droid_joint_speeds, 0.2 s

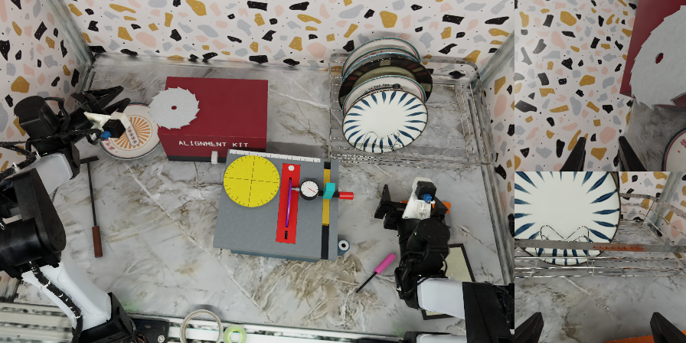R joints 3 88 10 61 8 -1, 351 -310 88, 96 -9 -26, -8 -100 5, 93. L joints 24 113 63 39 63 77, 490 366 189, 78 -63 -7, -29 -26 -92, 29. Camera -7 22 887, 43 2 -90, 8 -100 1

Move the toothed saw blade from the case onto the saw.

[0.00, 0.00, 0.00, 0.00, 0.00, 0.00, 0.00, 0.03, 0.28, -0.08, 0.53, 0.40, 0.46, 0.68]
